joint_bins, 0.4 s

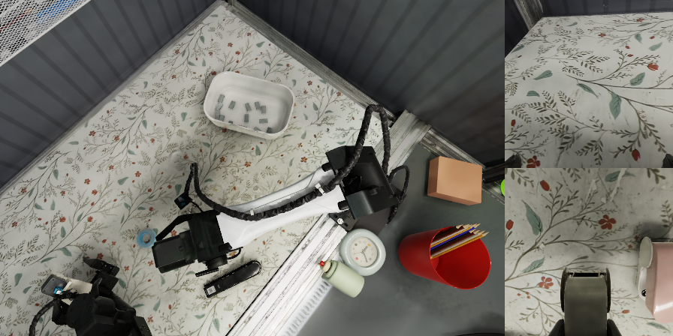R joints 59 115 92 -61 8 66, 225 31 73, 15 0 -99, -12 -99 -2, 21. L joints -5 100 26 49 -21 0, 406 327 62, 88 27 -39, 23 -96 -16, 96. Camera 139 -8 760, 18 -21 -96, -76 -65 0

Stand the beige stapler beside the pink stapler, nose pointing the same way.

128 131 122 137 128 128 42 128 128 128 128 128 128 255
